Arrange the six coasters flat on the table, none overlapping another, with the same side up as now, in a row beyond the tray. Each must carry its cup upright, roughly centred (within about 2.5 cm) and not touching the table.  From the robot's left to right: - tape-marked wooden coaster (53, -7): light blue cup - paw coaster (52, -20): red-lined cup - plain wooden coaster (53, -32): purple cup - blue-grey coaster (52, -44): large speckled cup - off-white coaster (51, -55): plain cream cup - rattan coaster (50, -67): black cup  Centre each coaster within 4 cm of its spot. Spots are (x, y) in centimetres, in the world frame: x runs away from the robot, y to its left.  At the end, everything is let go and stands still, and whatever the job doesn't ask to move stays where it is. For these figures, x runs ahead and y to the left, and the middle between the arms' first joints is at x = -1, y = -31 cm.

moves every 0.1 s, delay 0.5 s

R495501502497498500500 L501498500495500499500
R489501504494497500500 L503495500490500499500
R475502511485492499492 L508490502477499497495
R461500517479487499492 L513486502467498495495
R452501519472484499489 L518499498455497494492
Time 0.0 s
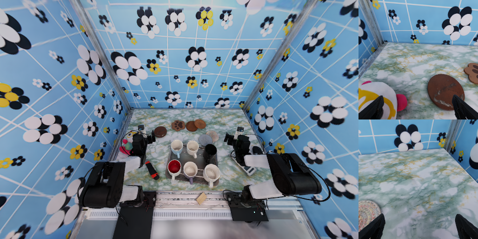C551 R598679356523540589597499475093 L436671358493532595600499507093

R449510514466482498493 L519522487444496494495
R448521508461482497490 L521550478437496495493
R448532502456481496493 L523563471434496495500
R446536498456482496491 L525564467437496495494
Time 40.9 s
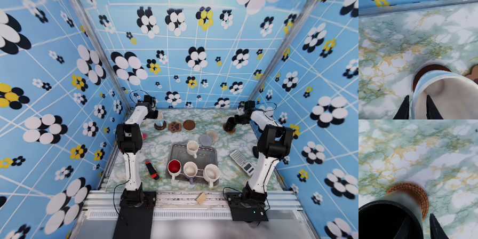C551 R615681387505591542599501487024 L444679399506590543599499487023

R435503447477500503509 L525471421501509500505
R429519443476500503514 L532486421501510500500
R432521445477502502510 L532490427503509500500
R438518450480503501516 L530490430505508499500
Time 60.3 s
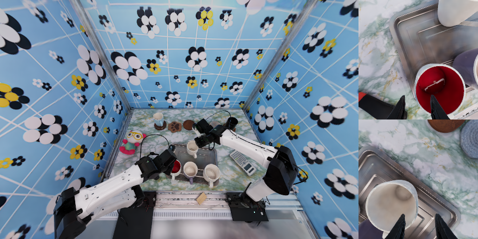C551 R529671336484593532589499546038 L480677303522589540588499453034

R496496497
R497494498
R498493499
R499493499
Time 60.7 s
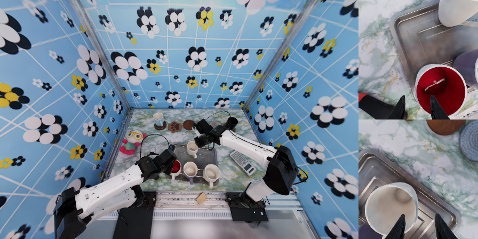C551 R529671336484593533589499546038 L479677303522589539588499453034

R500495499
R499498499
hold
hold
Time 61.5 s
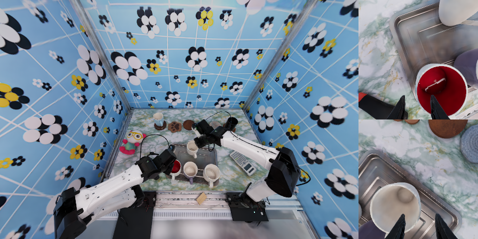C551 R528670335482592535588500547038 L479677303522589539588499453034

R498526505 L502524506
R497530508 L506523508
R496529509 L509517510502501497500
R496526509 L509512510502501496500
R497518507 L508507508502501497500
R498513506 L505504505
R499511504 L504501503
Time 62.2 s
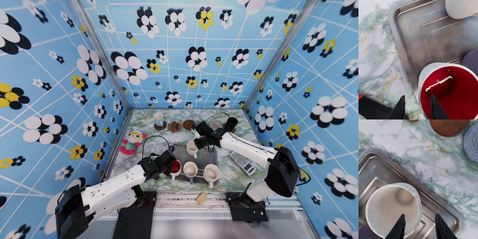C551 R527674336481592535588499548038 L478685303519591537588501453034

R500510503 L502500501
R501511502497501499462 L502499501501500499466
R502511501497501499462 L501500500501500500466
R502511501497501499486 L500500500500500500487
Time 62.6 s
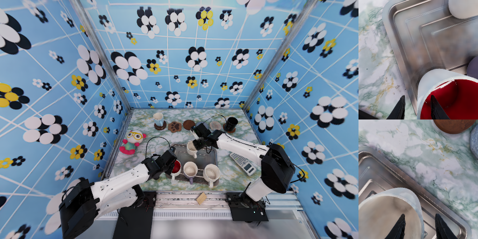C551 R526679337481591536588499548038 L480689306521590538588499453034

R501510500497500499494 L500500499500500500493
R501510500497501499494 L500500499500500500493
R501510500498501499494 L500500499500500500493
R501510500
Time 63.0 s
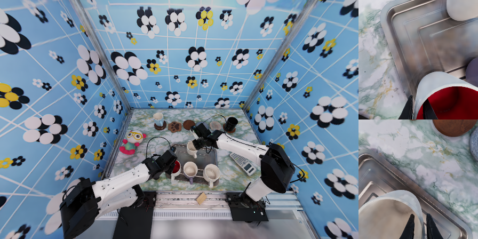C551 R526679338481591536588500548007 L480689306522589539588499453009

R501510500
R501502500 L500492499
R501494500 L500484499
R501481500 L500471499
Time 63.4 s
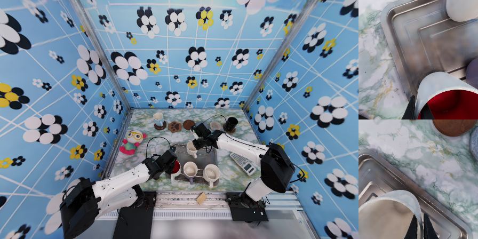C551 R526679338480591536588500548007 L480689306522589539588499453009

R501469500 L501459500
R500461501 L503454502
R498456504 L505453504503500497493
R498463504 L504464502502500497493
R499470502 L503473501502500498493
R500478501 L503481501502500497493
R499480502502500502494 L505482503503500496493
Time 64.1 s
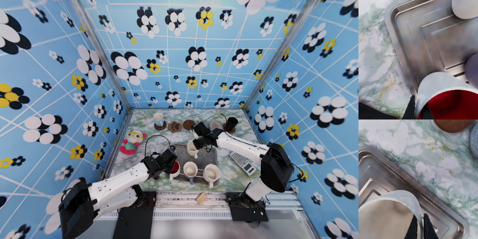C551 R527675337483593533588499548007 L479683305519591537588501453009

R498479504503501503494 L507481505504499495493
R496479506504501504494 L508481506504500495493
R496479507504501504494 L509481506505500494493
R496479507504501504494 L509480507505500494493
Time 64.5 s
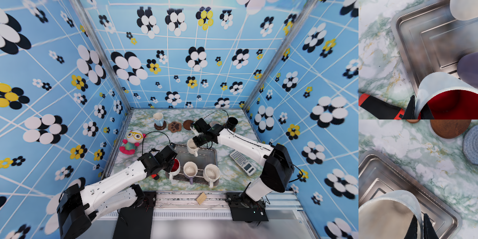C551 R527671337484594531588499548007 L478678305518592536588501453009

R496481506504500504494 L509483506505500495493
R498487504503500503494 L506489505503499496493
R500492501502500502494 L503496502
R500494501
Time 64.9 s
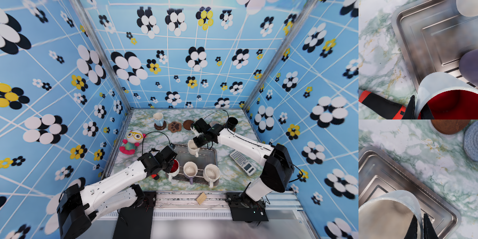C551 R527670336485594531588499548007 L478677305517592535588502453009

R500496501
hold
hold
hold
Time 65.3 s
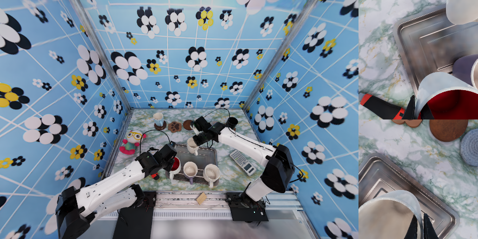C551 R526667338483593533588499548007 L480673306521590538588500453009

hold
R504499505500501500494 L500500509501499500493
R510497510 L499500516501497500493
R525493524500504500494 L499501536500494500493
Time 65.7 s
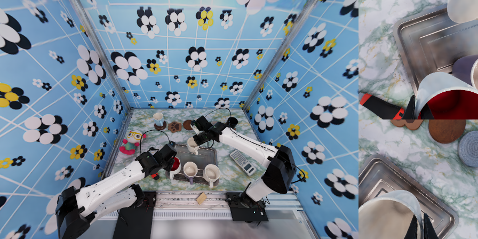C551 R526666338482592534588499547007 L480673306521590538588499453009

R536490536500506500494 L498502554500490501493
R547489545500507500494 L499502569500489500493
R550493548499506499494 L501501574501489499493
R550503547496505498494 L501500576501489499493
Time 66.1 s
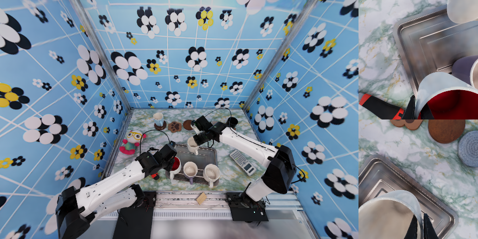C551 R527665339482592534588500547007 L480673307521589539589499455009

R548511546494504497494 L501501576501489499493
R548517544493504498494 L500502575501488499493
R548519544494504498494 L498504574500488499493
R548522545494504499494 L496505573500487499493
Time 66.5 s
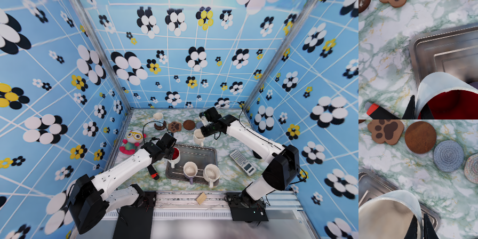C551 R543657354484590541593500536007 L478674326513590541595500470009

R547525546494504500494 L494506572499485500493
R544529545494503500494 L491509569498486501493
R543532542494502501494 L489512566496486502493
R534535534494502501494 L487517553495487502493
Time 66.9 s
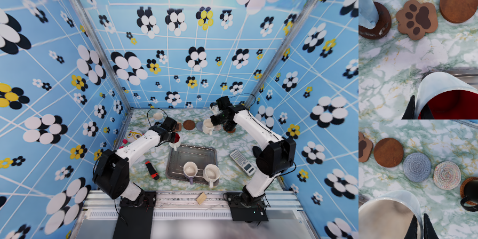C551 R561656371489590542596499527007 L479673352508589544599500484009

R526536527494502501494 L487521541494487502493
R512537516493501501494 L488526521493490503493
R504537509494500502494 L489529510493492503493
R496539503494499502494 L490532501493495503493
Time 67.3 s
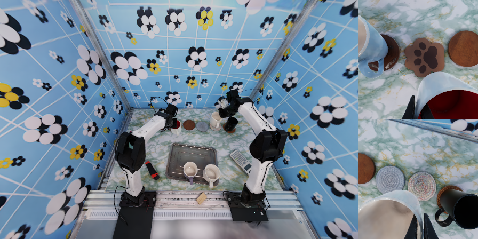C551 R579659388494590543598498519007 L480672379504587549600497498009

R494540502495498502494 L490533500494496503493
R494542502495498502494 L490530500496497502493
R494541502496498501494 L491528501497498502493
R494537503496498501494 L491526500498498502493
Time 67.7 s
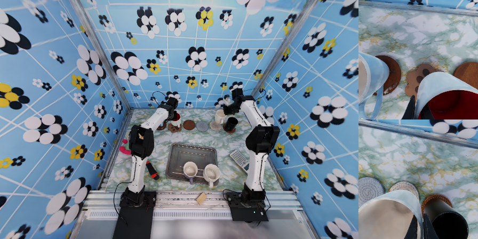C551 R589665396496591542599498514007 L479676392499588548600497508009

R494534502497499501494 L492525500497499502493
R495529502497499501494 L492523499497499502493
R495527501496499502494 L492520498497499502493
R495523500496499502494 L491519498497499502493
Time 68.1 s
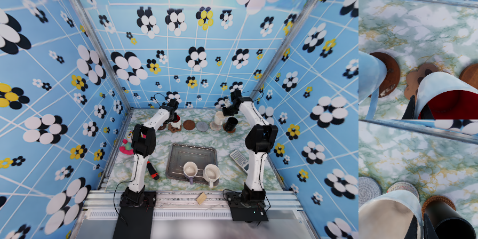C551 R589669396495591541599499515007 L479681392498589546599498510009

R495522500496499501494 L491519497496499502493
R494522500496499501494 L491517497496499502493
R494522500496499501494 L493516497497499502493
R495520500497499501494 L495513497497499502493
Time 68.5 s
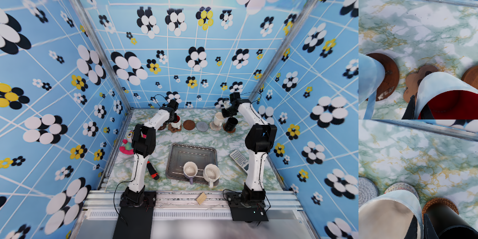C551 R589672397495591541599498515007 L479683393498588547599497510009

R495514499 L498507498
R496507499
R496503499
R497503498
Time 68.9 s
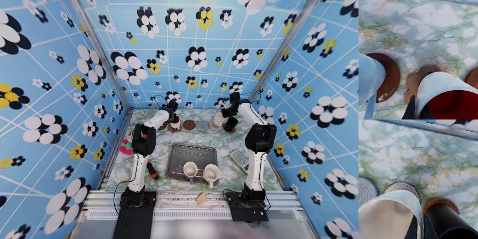C551 R589674397495592540599499515007 L477686392497589545599498511009

R498503497
R499503497
R499502497
R499502497
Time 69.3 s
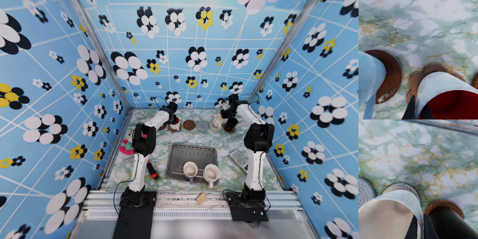C551 R588677398494592539599500516007 L476688392496590544599499511009

R499502497
R499502497
R500502497
R500502497
R499502497
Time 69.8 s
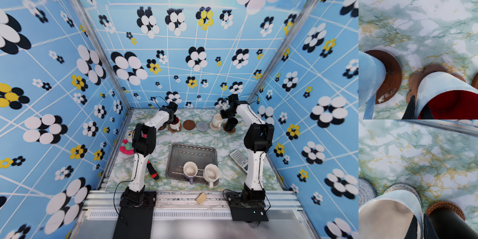C551 R588677398494592539599500516007 L476688392496590544599499512009

R499502497
R500502497
R500502497
R500502497 L501501499
R500502497 L501503499
R500501497498500500518 L501503500500501500517
R500501497498500500518 L500503500500500500517
R500501498499500500514 L500503500500500500513
R504499502 L499505497
R505498503 L499505497
R505497504 L499505497
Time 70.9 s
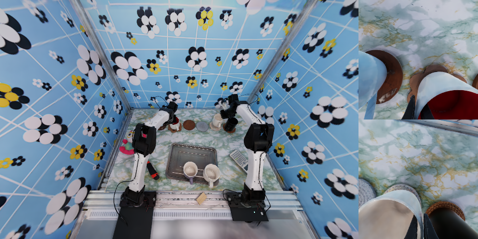C551 R588678397494592539599500516010 L476688392495590544599500512010

R505497504 L499506497
R504497504 L499505496
R503489502 L499497494
R503481500 L500489492
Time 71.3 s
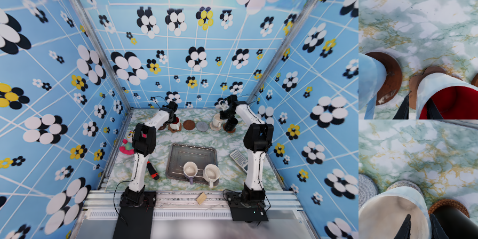C551 R586679396493593537599501517024 L476687393495589545599499512024

R504460494 L500469487499501500500
R505440489502499500500 L500449482500502500500
R496436474503497500500 L508437473503511499500
R486441457503494500500 L515432465507519497500
R472459437501493500500 L527447449507523497500
R461472432501492500500 L537465439506525496500
R452485433503491501506 L546482436506525496506
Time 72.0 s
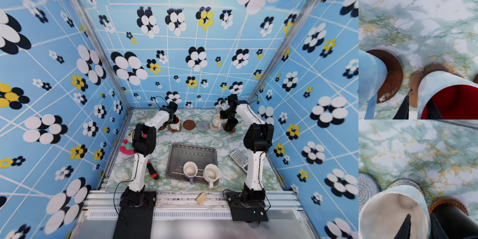C551 R586674395493593536599501517024 L476686391494590542599501512024

R453489439505493501506 L548488437507524496506
R460491441506495501500 L543488439508523495505
R465489442507496501500 L539484441510523494500
R471492439507497500500 L532483439510523493500
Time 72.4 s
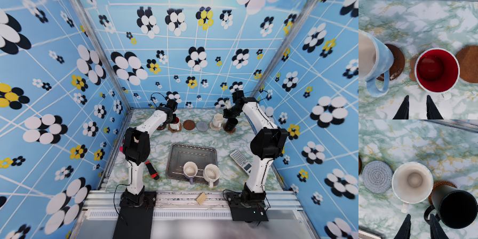C551 R581660378491593535598501522024 L480670376503588547600499496024

R476494436507497500500 L528483437510524493500
R483498433506497500505 L521485434509524493500
R489501432506498500505 L516487433509524493500
R495504431505498500500 L510490430508523494505
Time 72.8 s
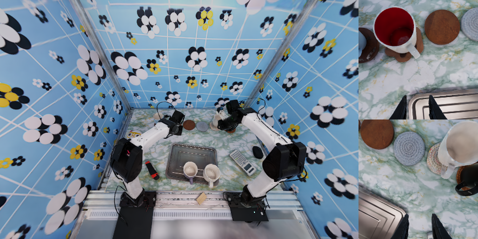C551 R565660354486593534594503533029 L493671353515587547596499472030

R498506430505499500500 L507491428507521494505
R500508432503500500500 L506494433507520495500
R502511434502501499500 L504497440506518495500
R504515447501502498500 L503502459506515497500
